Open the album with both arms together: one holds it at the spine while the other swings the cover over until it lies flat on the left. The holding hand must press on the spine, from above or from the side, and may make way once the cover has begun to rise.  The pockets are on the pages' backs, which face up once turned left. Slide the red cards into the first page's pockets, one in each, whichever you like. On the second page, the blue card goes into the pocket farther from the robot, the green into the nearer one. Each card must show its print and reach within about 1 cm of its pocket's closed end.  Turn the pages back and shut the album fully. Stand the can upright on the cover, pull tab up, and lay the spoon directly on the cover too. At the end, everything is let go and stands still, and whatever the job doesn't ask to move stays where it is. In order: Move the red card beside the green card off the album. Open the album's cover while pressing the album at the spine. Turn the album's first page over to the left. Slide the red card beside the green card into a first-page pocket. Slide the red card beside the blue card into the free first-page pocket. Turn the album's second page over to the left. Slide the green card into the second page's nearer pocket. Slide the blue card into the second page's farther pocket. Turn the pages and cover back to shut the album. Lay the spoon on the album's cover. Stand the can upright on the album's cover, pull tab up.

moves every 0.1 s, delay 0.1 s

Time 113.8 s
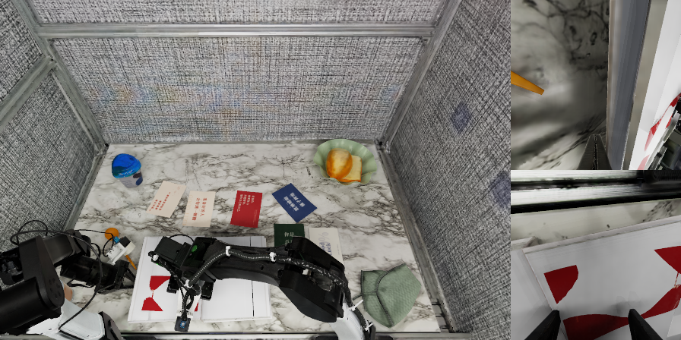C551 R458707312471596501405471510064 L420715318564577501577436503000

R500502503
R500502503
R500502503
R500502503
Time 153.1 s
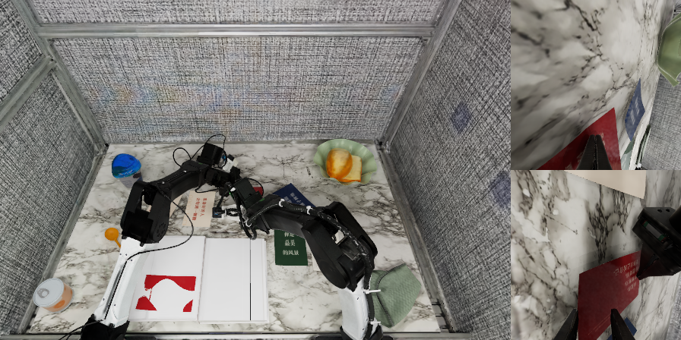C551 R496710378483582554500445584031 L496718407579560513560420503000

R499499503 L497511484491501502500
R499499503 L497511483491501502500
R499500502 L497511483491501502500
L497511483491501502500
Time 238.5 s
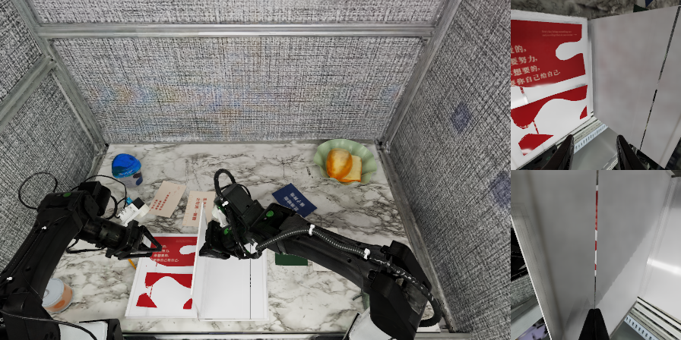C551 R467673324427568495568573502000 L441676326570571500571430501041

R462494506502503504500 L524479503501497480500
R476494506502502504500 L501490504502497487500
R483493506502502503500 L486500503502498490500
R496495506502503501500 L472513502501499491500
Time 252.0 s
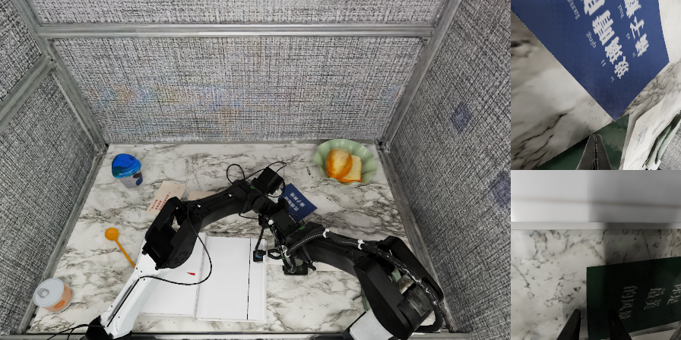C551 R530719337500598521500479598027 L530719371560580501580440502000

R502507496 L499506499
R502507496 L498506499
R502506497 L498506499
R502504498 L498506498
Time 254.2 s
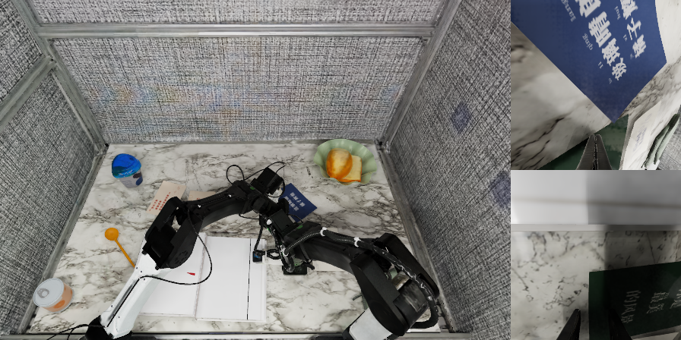C551 R530719337501598519500481598027 L530719371562579501579438501000

R500502509 L498504498
R501502509 L498504498
R501502509 L498504498
R501502509 L498504498
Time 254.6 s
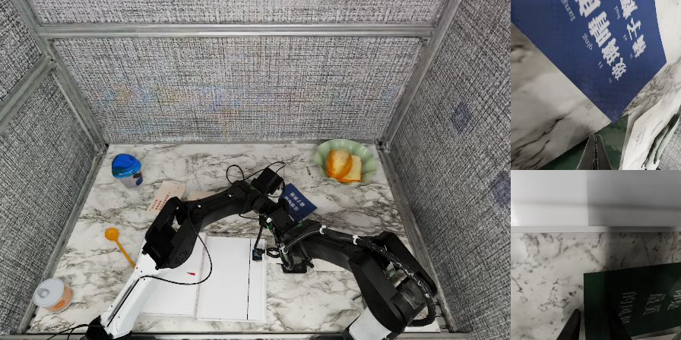C551 R530719338501598519500481598027 L530719371562579501579438501000

R501502509 L498504498
R501502509 L498504498
R501501508 L498504498
R501501508 L498504498
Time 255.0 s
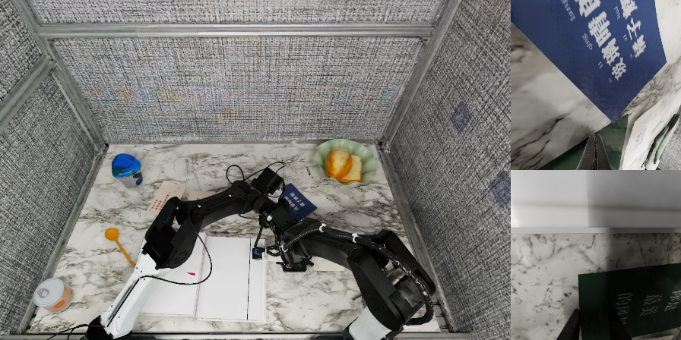C551 R530719339501598519500481598027 L530719371562579501579438501000

R501501509 L498504498
R501500510 L498504498
R501499510 L498504498
R501499511 L498504498
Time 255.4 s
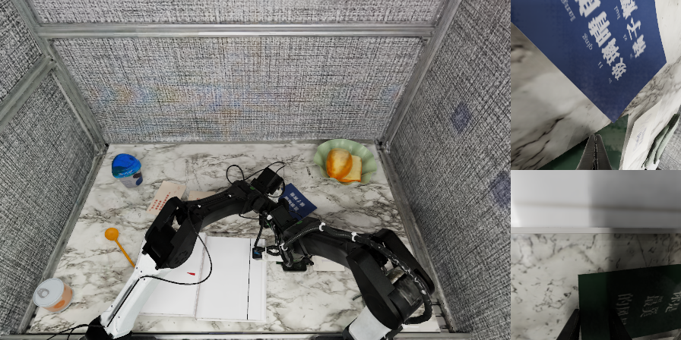C551 R530719339500598517500483598027 L530719371562579501579438501000

R501498512 L498504498
R501498512 L498504498
R501497512503500500500 L498503498
R501497513504500500500 L498504498
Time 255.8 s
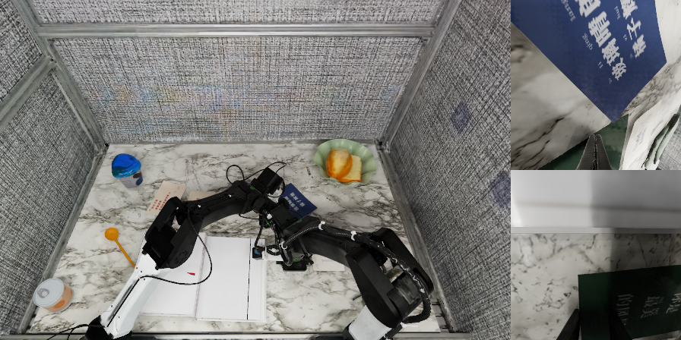C551 R530719339500599516500484599027 L530719371562579501579438501000

R501496513504500500500 L498503498
R501495514504500500500 L498503498
R501494514504500500500 L498503498
R501491515507500500500 L498503498
R501489516510500500500 L498502498
R501486517514500500500 L498502498
R501483518518500500500 L498502498
R502480519521500500500 L498502498
R502477521523501500500 L498502498
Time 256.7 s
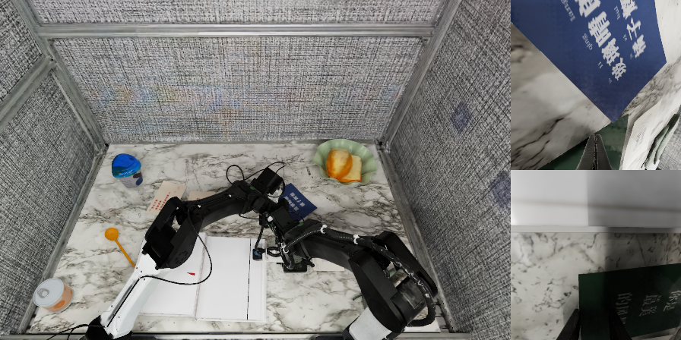C551 R530719339500598521498479598027 L530719371562579501579438501000

R500475522524502500500 L498501498
R498472523524502501500 L498501498
R497473524522502502500 L498501498
R497471525523503503500 L498501498
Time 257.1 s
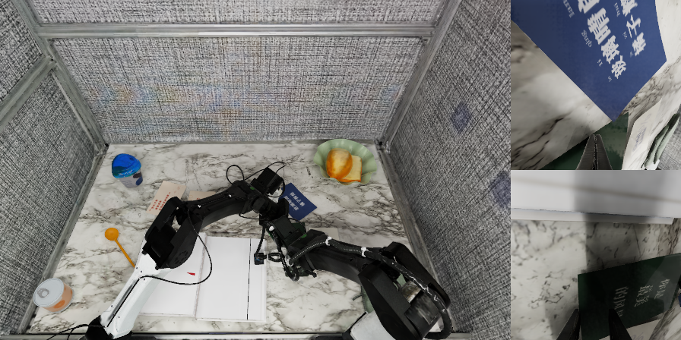C551 R531718339502594534496467594027 L530719371562579501579438501000

R496470526524503503500 L498501498
R495468527525503504500 L498501498
R494470527522503504500 L497501498
R494471527518503505500 L497501498
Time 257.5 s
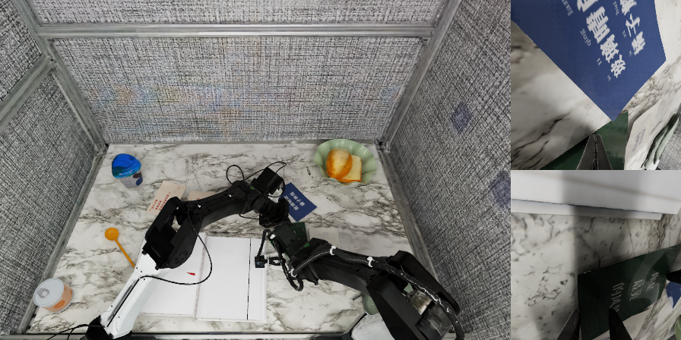C551 R532717339503590543495457590027 L530719371562578501578438501000

R493472526516503505500 L497501498
R492473526515503505500 L497501498
R492473525515503505500 L497501498
R492473526515503506500 L497501498
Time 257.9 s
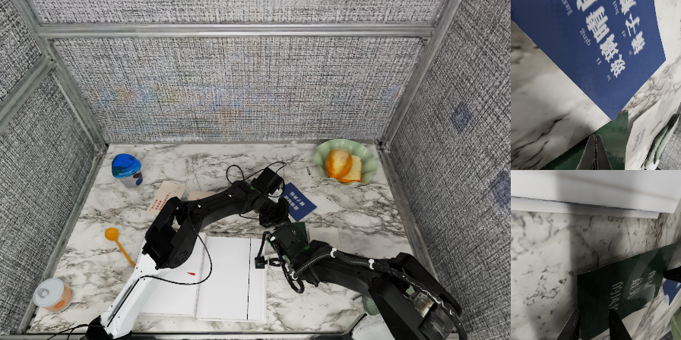C551 R532716340503589545494455589027 L530719371562578501578438501000

R491474524514503506500 L497501497
R492479522512502505500 L497502496
R493485518509502504500 L498502494
R493489514507501504500 L498503492497501502500
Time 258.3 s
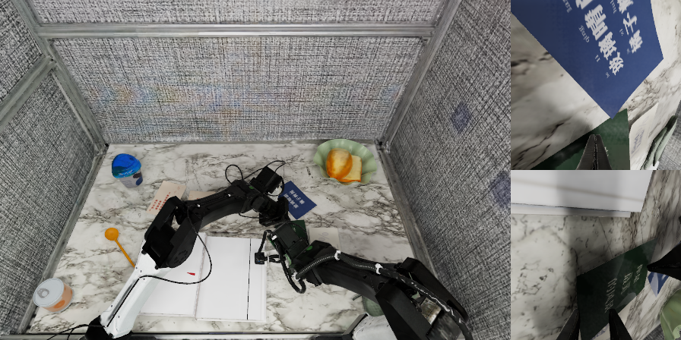C551 R532713343502586552496448586027 L530719373563578503578437501000

R494491511505501503500 L498503491497501502500
R496494506502500502500 L498504490497501503500
R498499501 L497505489496501503500
R500503496 L497505489496502503500
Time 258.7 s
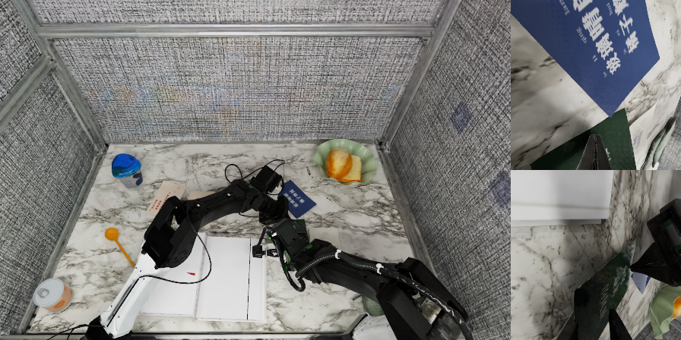C551 R530709347500581558500442581027 L530718374563578504578437501000

R502507491495499499500 L497506489496502503500
R503508490495499498500 L497506489496502503500
R503508490495499498500 L497506489496501503500
R503508490495499498500 L497506489496501503500
R503508491495499498500 L497506489496501503500
R503508491495499498500 L497506489496502503500
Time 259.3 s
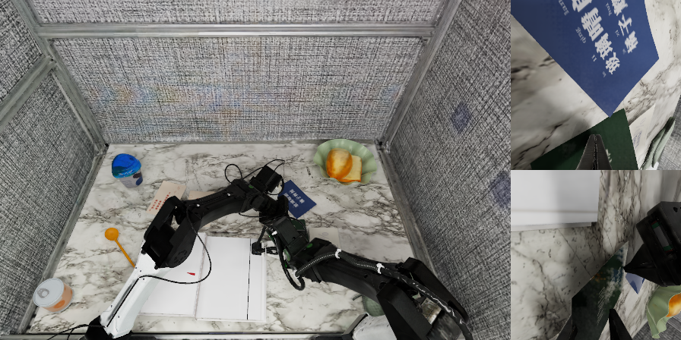C551 R529708348500581559501441581027 L530718374563577504578437501000

R502507492496499499500 L497506489496501503500
R502506494497499499500 L497506490497501503500
R502505496 L498505492498501503500
R501504497 L498505492498501503500
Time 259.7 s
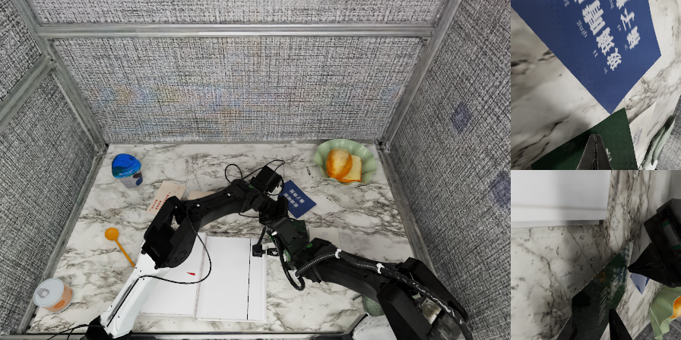C551 R530709347500582557500443582027 L530718373563578503578437501000

R501503497 L498505492498501503500
R501503497 L498505493498501503500
R502503498 L498505493498501503500
R502502499 L498505493498501503500
L498505493498501503500
L498505494498501503500
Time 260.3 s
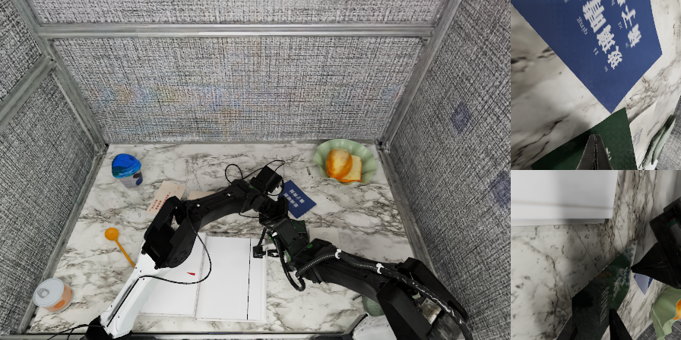C551 R530710346500583556499444583027 L530718372563578502578437501000

L498505494498501503500
L498505494498501503500
L498505494
L498505494
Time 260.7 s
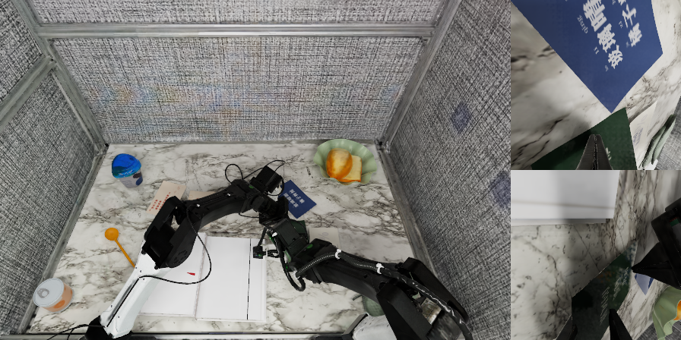C551 R530710346500583556499444583027 L530718372563578502578437501000

L498505494
L498505494
L498505494
L498505494
R500495501507500500500 L498504494
R500490502514500500500 L498504494
R500484506520501500500 L498504494
R498478511523501501500 L498503496
R497475516524502502500 L498502496
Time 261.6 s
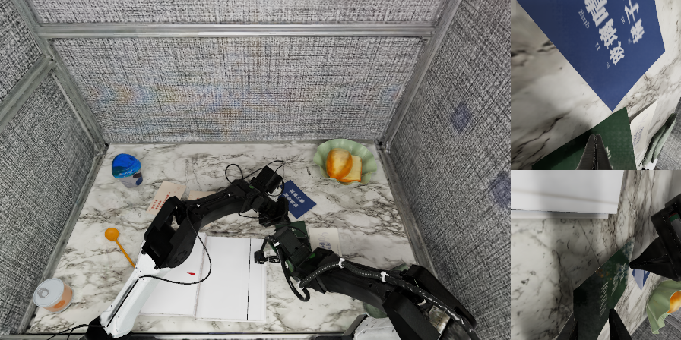C551 R531710344501578563497437578027 L530718372562578501578438502000

R497472518525502502500 L499502497
R497470520526502502500 L498501497
R496468521526502502500 L499501497
R496472519523502503489 L499501497
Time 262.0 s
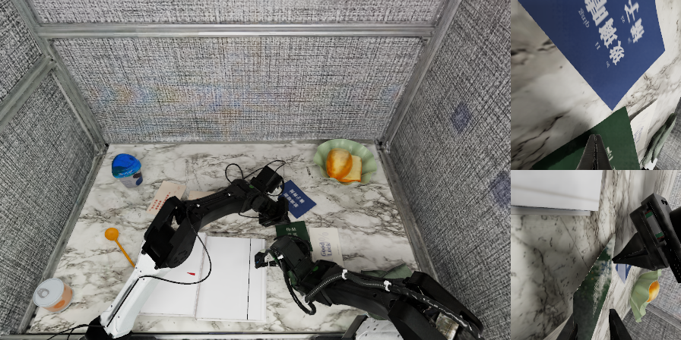C551 R532707346501565576496424565027 L530718371562578501578438502000

R495476516519502503489 L499501497
R495483511512501504485 L499502497
R494490507506501504490 L498503497
R494494504502501503489 L494493494
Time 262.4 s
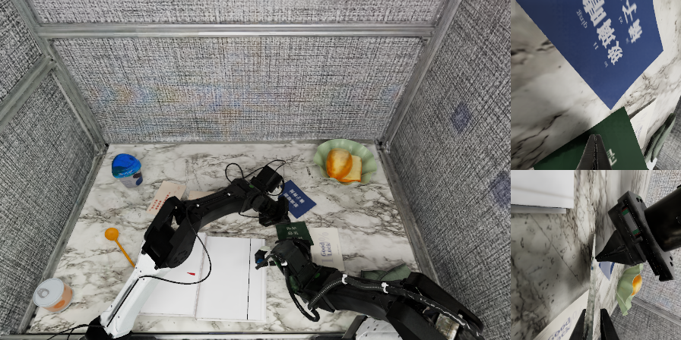C551 R532704348501555583496417555008 L530718372562578501578438502000

R495497502499501503495 L490484492
R495497503 L480474488
R496495504 L473464486
R496495504 L473461487
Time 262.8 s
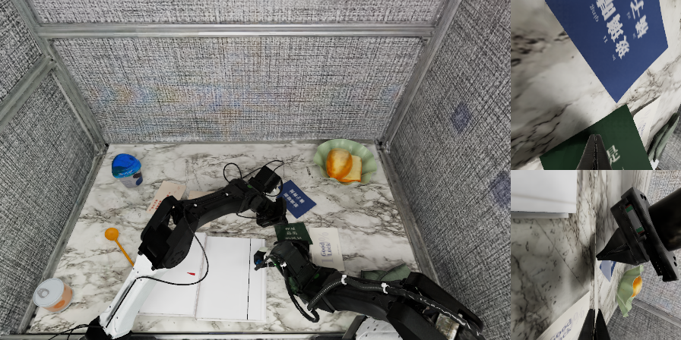C551 R531704348500556583496417556001 L526717370560580501580440503000

R496494504501501503500 L473457490501501497500
R497493504502501502500 L476454494504501495500
R497492504503501502500 L478452497505502494500
R496488504504501503500 L486449504508502491500
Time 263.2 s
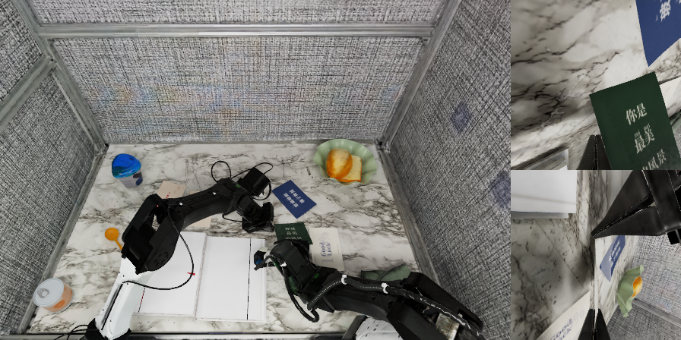C551 R531704348500556583496417556001 L514716360551586493586449508000

R497486504505501503500 L498438518513501485500
R497485504506501503500 L501434525516500483500
R498486504506501502500 L503437527516500483500
R497489503505501501500 L506442527516500483500
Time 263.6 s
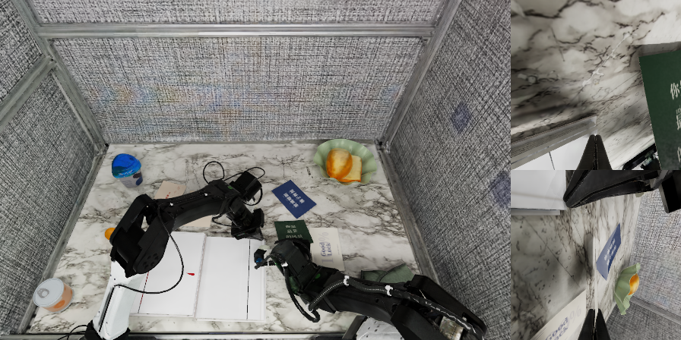C551 R531702348501554584498416554001 L506714355548587488588453509000

R497490502505500501500 L509444527516500483500
R497491502504500501500 L510444527516500483500
R498491502504500501500 L511442528517500483500
R498492502504500500500 L511441529517500483500
